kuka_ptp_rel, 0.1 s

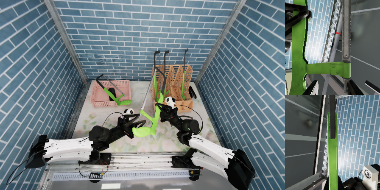R joints 41 56 25 66 -21 110, 188 -60 387, 33 78 53, 11 53 -84, 8. L joints -73 48 26 55 -3 -111, 94 26 410, 29 -78 55, 20 61 76, 44. Camera -148 34 882, 63 -2 -78, 3 -100 5

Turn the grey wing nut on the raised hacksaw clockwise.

R: GRIP(0.0)
L: PTP_REL {A1 0.21, A2 0.30, A3 -0.02, A4 0.07, A5 0.27, A6 -0.04}
L: GRIP(40.0)
